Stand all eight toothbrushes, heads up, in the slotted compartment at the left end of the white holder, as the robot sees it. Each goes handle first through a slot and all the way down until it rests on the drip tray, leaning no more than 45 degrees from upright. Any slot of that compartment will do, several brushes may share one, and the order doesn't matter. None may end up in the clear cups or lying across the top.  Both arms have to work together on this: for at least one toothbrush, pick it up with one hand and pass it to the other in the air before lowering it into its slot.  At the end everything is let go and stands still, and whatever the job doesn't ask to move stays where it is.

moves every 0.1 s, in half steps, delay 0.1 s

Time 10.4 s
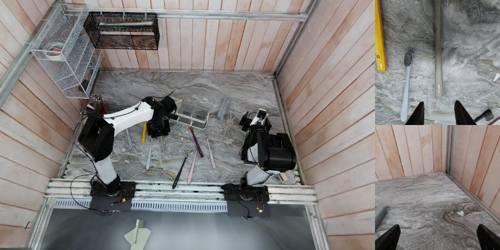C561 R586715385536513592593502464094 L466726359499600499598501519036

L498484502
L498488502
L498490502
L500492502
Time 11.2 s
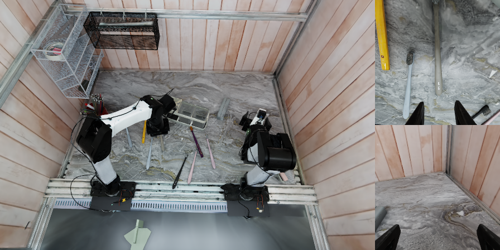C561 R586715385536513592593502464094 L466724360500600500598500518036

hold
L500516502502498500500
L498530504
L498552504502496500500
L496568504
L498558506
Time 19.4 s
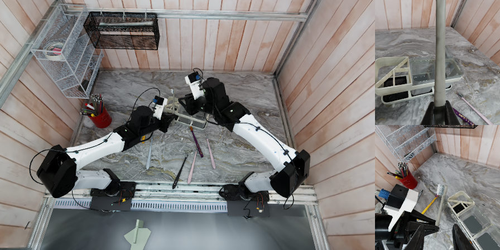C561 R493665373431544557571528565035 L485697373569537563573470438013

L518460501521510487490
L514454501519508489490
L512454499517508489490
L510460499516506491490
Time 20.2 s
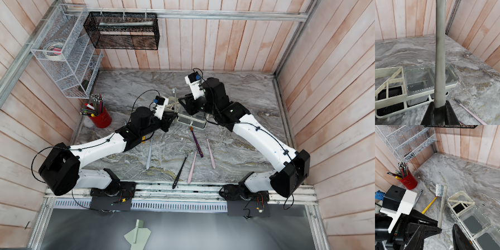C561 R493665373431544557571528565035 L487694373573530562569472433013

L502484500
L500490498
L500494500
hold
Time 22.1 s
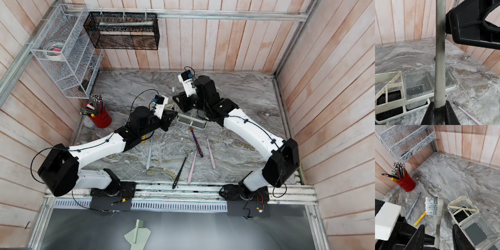C561 R486670380431545557571528565035 L487692373573528562568472432013

R488502507
R486504507
R486508509
R488506505
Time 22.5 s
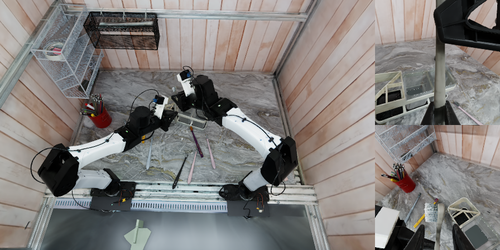C561 R485671381431544557571528565035 L487692373573528562568472432013

R492502502
R494498500
R496498500
R496498500
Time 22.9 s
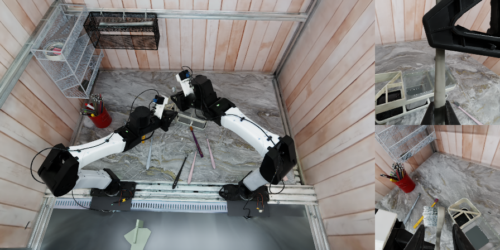C561 R485671382431544557571528565035 L487692373573528562568472432013

R496500498
hold
hold
hold
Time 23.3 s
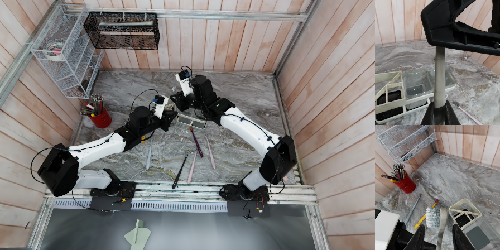C561 R484671381431544557571528565035 L487692373573528562568472432013

hold
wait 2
R500500500500500500465
R500500500500500500465
R500500500500500500486
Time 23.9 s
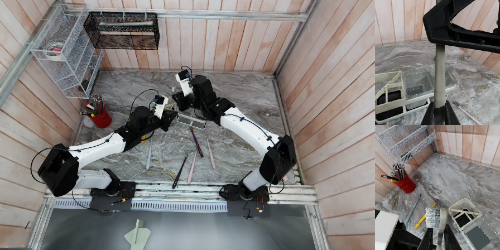C561 R484671382431544557572528564004 L487692373573527562568472432013

hold
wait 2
L500500500500500500530
L500500500500500500530
L489508487496500504523
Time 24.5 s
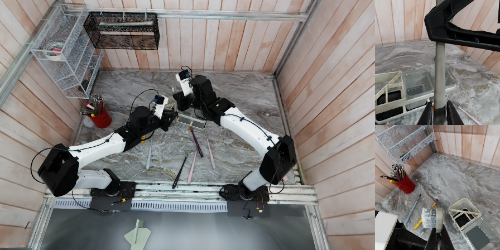C561 R484671382431544557572528564004 L487692373573527562568472432029

L477516475492502508500
L460494464496502504500
L450480457500500500500
L456492462
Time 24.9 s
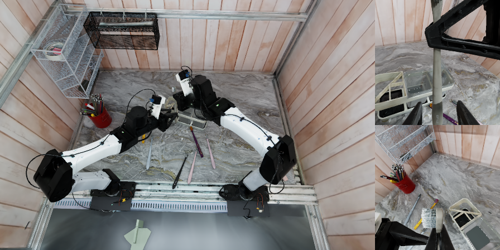C561 R484671382431544557572528564004 L483685370573524563568472432041

R499486520502504500497 L471516471489498511488
R496472540504508498497 L481540485477496519488
R495466566506514498497 L482550491469492524493
R500476578506518494497 L478536495469490522500
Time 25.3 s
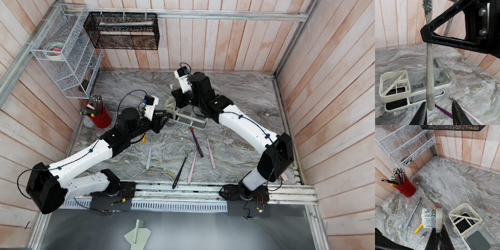C561 R481666386431541560572528564004 L479684366572529563569471434030

R506490584506520492497 L476530495469488522500
R511508590503524490497 L470540500467486524500
R511516592503524490497 L464546504465486526500
R509518590506524492497 L462556508463484526500
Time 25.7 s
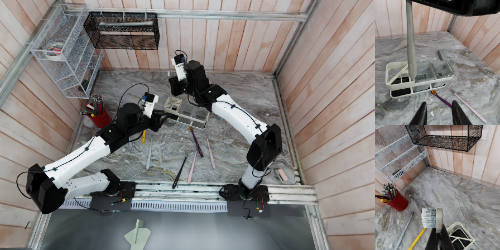C561 R479663400438539568578524558004 L476683367567541562574469440030

R509524592506524492497 L457566514459484528500
R509526592508524494497 L451572517455482530500
R512516569508518496497 L459562512465486526500
R511516558506514498497 L457566512463488526500
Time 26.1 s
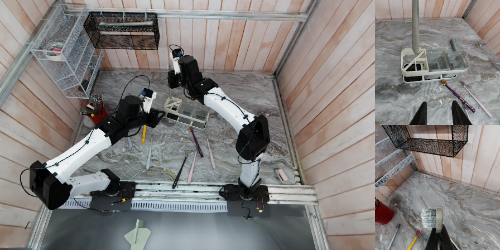C561 R478668413446540574584520550004 L470688371556557560582469452030

R511512552506508498497 L453572516459486528500
R508502542506506500497 L443578529455484530500
R511504527 L443584529451484531500
R511502513 L441588525451486531500
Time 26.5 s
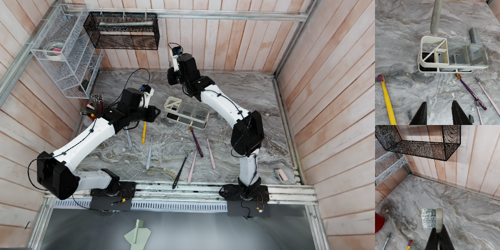C561 R478670418448539576585519548004 L463696377543573553590472466030

R509498510 L443588523452488533500
R508500508 L458570506463494524500
R508500508 L458568506461494524500
R508500508 L452570508459492526500
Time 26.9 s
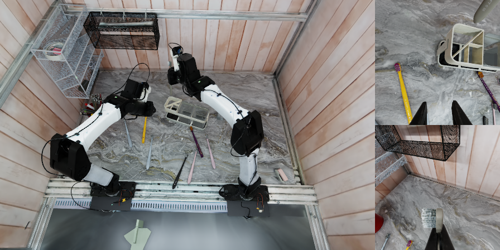C561 R478670419448539576585519549004 L456704383531586542595476478030

R508502506 L445578523455490530500
R504502504 L443584517453488530500
L454570498461492526500
L457558490463494524500
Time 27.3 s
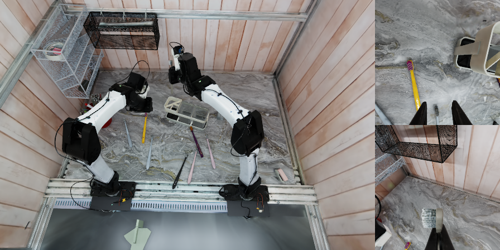C561 R480669420449538577586518548004 L450713390520594528598483488030

L463548488465494524500
L464548494467494524500
L465548486469494522500
L467546478469494520500
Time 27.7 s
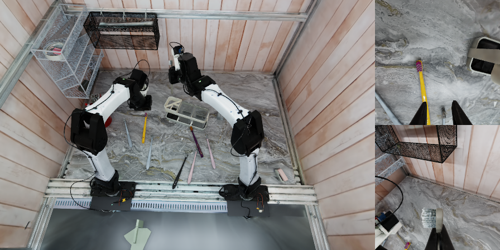C561 R480669420449538577586518548004 L448717393513597519599489493030

L469540478471494518500
L471536481473494517500
L471538479473494517500
L475534475475494515500
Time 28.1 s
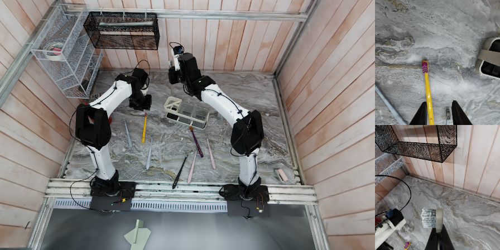C561 R480670420449539577586518548004 L446719395508599514600492495030

L475534473475494515500
L473534475473494517500
L475532475475494515500
L477532473477494513500
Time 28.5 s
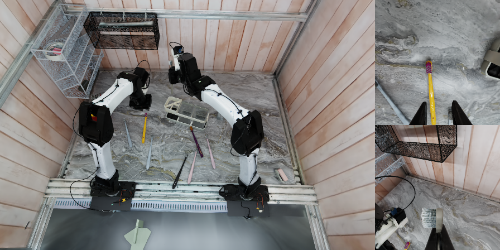C561 R480670420449539577586518548004 L445720396505599510600495497030

L478528467479496513500
L482524471483496511500
L483524473483498511500
L485524473482498509500
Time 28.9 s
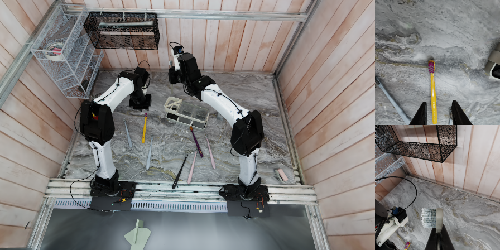C561 R480670420449539577586518548004 L444721395503600507600497498030

L487522477484498509500
L491512482490498507500
L493504490
L498500496
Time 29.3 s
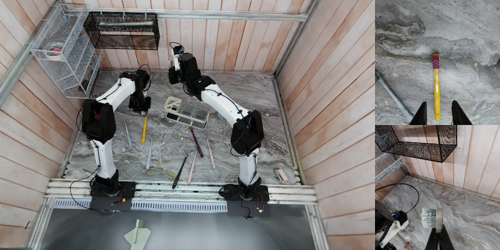C561 R480670420449539577586518548004 L442724392500600501600500500030

hold
hold
hold
R500510498 L500514498488502499500
R500518498502500502497 L500528496474502499500
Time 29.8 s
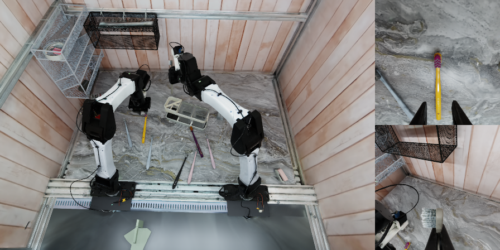C561 R480670420449539577586518548004 L442724392499600500600501500030

R498534494 L500548494464502498500
R497548490 L499560488460502498500
R497544486504500504497 L501558480470502496500
R495528486510502507497 L503548482482504495500
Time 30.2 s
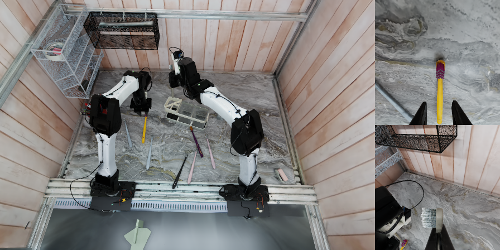C561 R480679419450542576586518547004 L441733393497599484600503501030

R495530480510500509497 L505534486492504494500
R495534472512500509497 L503530490496504494500
R499524472513500511497 L506528494496502494500
R507516474513500511497 L506526498498502494500
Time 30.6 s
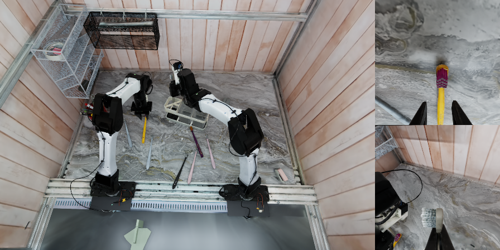C561 R479694416451544575587517547004 L441736391497598481600503500030

R513500479513500511497 L506524498498502494500
R517494481513502511497 L504524496
R515490485511502511497 L504524496496502496500
R513484487511502511497 L504522496496502496500
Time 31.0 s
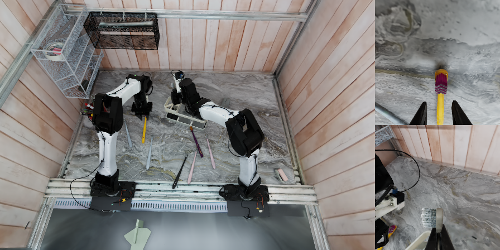C561 R481702413450543575586517547004 L441737392498598481600503500030

R511482489509502510497 L504522496496502496500
R509482488509500510497 L504520496
R509482488506500508497 L504520494
R509482488506500508497 L504520494496502496500
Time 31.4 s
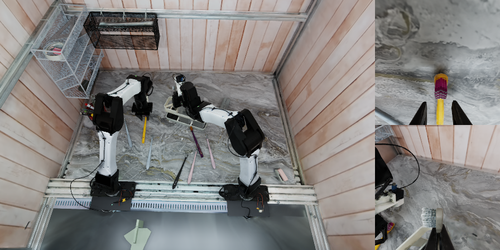C561 R482705412450542576586517548004 L441739392498598482600503500030

R509482488506500508497 L504520494496502496500
R509488488504500506497 L504520494
R511494487 L504520494
R509494488 L504518494
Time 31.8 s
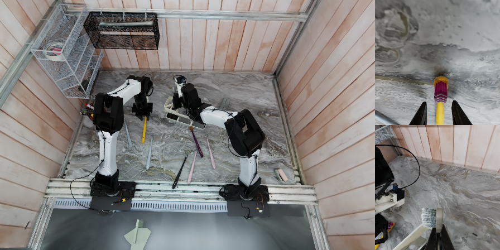C561 R482705412450540576586517548004 L441739392498598481600503500030

R509494488 L504516494
R509494488 L504516494496502496500
R509494488 L504516494496502496500
R509494488 L504514492496502496500
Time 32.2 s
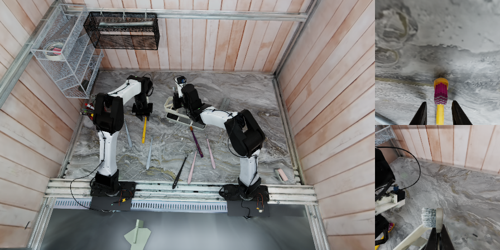C561 R482705412449539577586517548004 L441740392498598481600502500030

R507496490 L504512494
R504494494 L502508496
R502494498 L502504498
R502494500 L502504498
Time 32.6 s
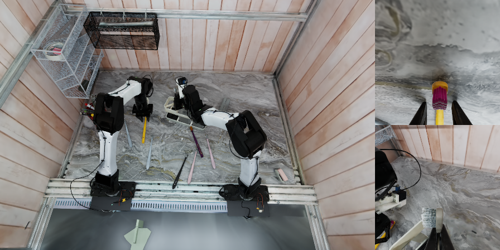C561 R483705410449539577586518548004 L441741391499598480600501500030

R502496500 L502504498
R502494500
R500496500
hold
hold
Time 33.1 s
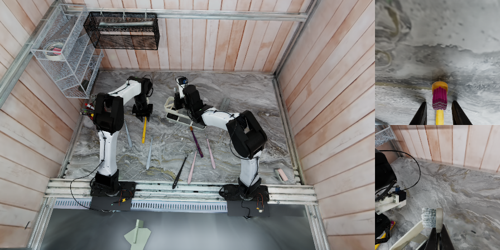C561 R484704410450539577586518547004 L441741391499598480600501499030

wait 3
R500498502500500500517 L500500498
R500498502500500500517 L500496498
R500500500500500500514 L500496500500500500470
L500496500500500500470
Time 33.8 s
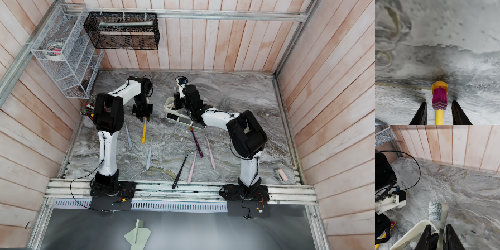C561 R484704410450539577586518547020 L442741391500598480600500500013

R502498496 L498496500500500502487
R506498492 L500496500500500500493
R513494481498500498500 L506474496504502500493
R519496471 L512452493508502500493
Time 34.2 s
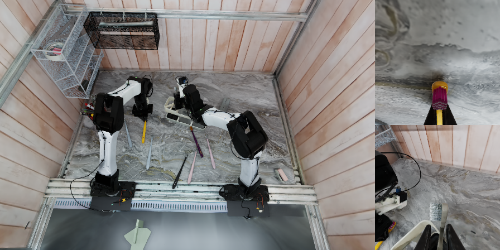C561 R484703410449538577586518548020 L442741391500598480600500500007

R524486461 L521426489518506495493
R526478457498500500500 L529400486532508490493
R520480463 L532396494536510490493
R513492473494500496515 L536386506541510488493
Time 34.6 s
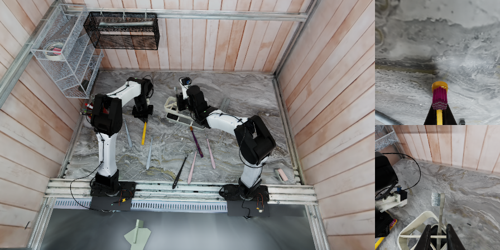C561 R488697404449537577586518548020 L444734387501599485600499496007

R509508480486502491515 L539390510543508486493
R507522482481502489508 L536402504539508488493
R515518475475504487500 L540396502541508488493
R518504469473504485500 L544388508543508486493
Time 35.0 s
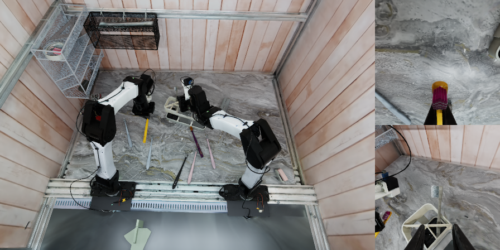C561 R491698401451545575587519546035 L449723386506600501599494490007

R522498463473506485500 L542388508543508486493
R528504453471506483500 L543384510545506486493
R533520442467506482500 L543384510545506488493
R535532436463506480500 L543386510545506488493
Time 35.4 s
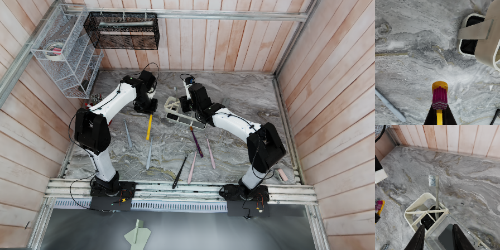C561 R495696395455556570589519542035 L456711385513598516598490482007

R540538430461506478500 L541384516547504486493
R544538424461506478500 L541378522549504485493
R544538424465506478500 L539380524549504483493
R546538422465506480500 L539378528549504483493
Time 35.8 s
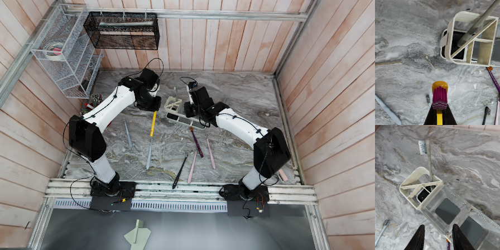C561 R501700385462571559591518536035 L463701385518594528596489475007

R548542419465506478500 L540372534551504481493
R552550415463506478500 L542368538553504481493
R556556411463506476500 L540366540555504479493
R557564407461506476500 L540368542557506479493
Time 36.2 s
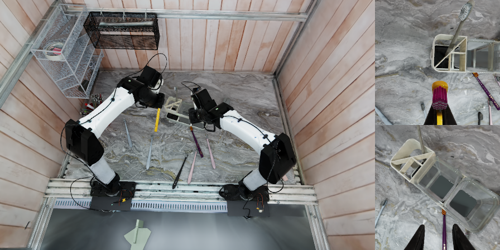C561 R507702375469581550594517531035 L469693387524588540594488469007

R557564405461506476500 L536368542557506479493
R542552430469504480500 L528382537549504481493
R542550430469502482500 L526386539549504481493
R544552426467502480500 L526384541551506481493
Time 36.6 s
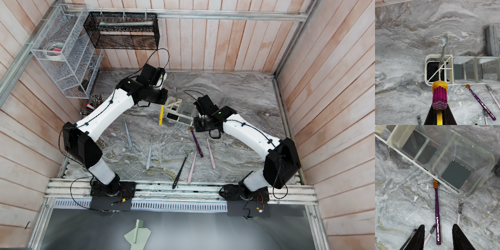C561 R514708365477589539596514526035 L473687391530581551593488464007

R550558413463502478500 L530380543555508479493
R551560407459504478500 L530380547561510477493
R553560405457504476500 L529384549563510477493
R546552418461504478500 L524390545559508479493
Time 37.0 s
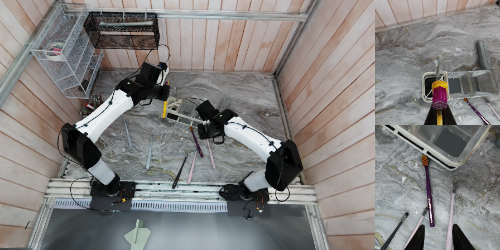C561 R520714354485595525597510522035 L477681397537570561590490457007

R542548422463504478500 L525390551561510477493
R540546428463502480500 L523388557565512473493
R533538440469502484500 L516394543557510475493
R528534451471500483500 L510396548553506477493
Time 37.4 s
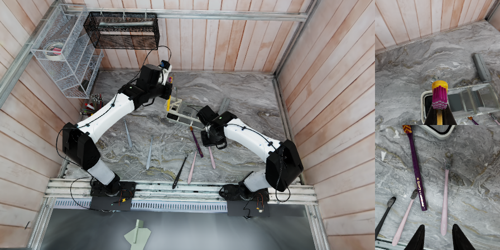C561 R525719346491599513598506519035 L481681403544557569587493451007

R522528459475500485500 L506396548547506478493
R522530463477500485500 L506404548543504480493
R522528465477500485500 L504420544537504482493
R518526469479500487500 L504438534529502486493
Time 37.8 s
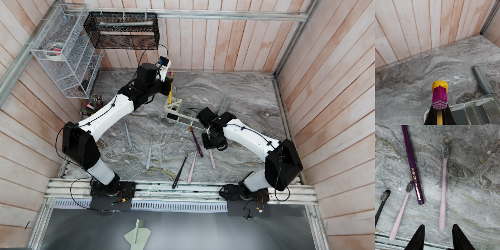C561 R526720344493599509598506519035 L482675409548545575585495448007

R517524473481500487500 L501452526523502489493
R515522475483500489500 L497454522521500489493
R515520477485500489500 L495454522519500489493
R515518477485500489500 L495454522519500489493
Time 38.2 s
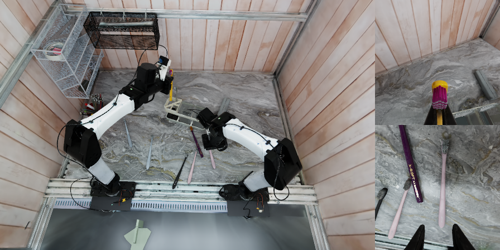C561 R526721343494600506598505518035 L482677411549544575585495447007

R513516479488500491500 L495454520520500491493
R509510486492500494500 L497450516520500491493
R506506492 L499446512520500491493
R502502498 L501442512520500491493
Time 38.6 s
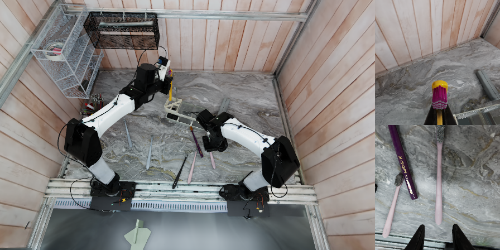C561 R528723341498600501598502518035 L481678412550543575585495447007

L501444510518500491493
L499444510518500491493
L499444510518498491493
L499446510516498491493
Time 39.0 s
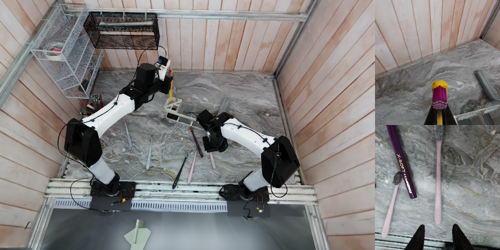C561 R528723341498600501598502518035 L481677413550541576584495447007

L498454506514498493493
L498460504510498495493
L498466502508498496493
L496472500506498498493
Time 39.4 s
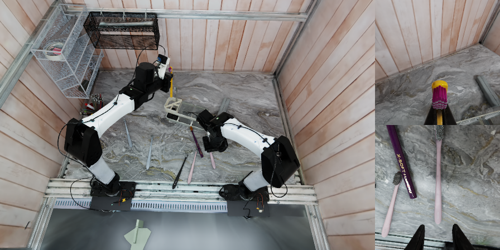C561 R528723341498600501598502518035 L482674414551537577584496446007

L496478498
L496486496
L498490498
hold
